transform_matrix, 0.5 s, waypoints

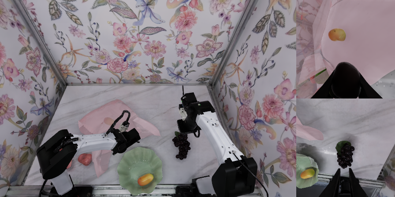R 255 -255 170, 15 1 -99, 18 -98 1, 20. L 272 134 62, 58 42 -70, -20 -76 -62, 43. Camera -127 -62 884, 64 -1 -77, 0 -100 1
right matrix: 0.971 0.184 0.150 0.255 0.184 -0.983 0.015 -0.255 0.151 0.013 -0.989 0.170; gripper: 0.020
left matrix: 0.786 -0.202 0.584 0.272 -0.504 -0.757 0.416 0.134 0.358 -0.621 -0.697 0.062; gripper: 0.043

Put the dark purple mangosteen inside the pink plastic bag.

right matrix: 0.972 0.184 0.149 0.255 0.184 -0.983 0.014 -0.255 0.149 0.014 -0.989 0.170; gripper: 0.000
left matrix: 0.762 0.026 0.647 0.312 -0.384 -0.786 0.484 0.164 0.522 -0.617 -0.589 0.050; gripper: 0.037
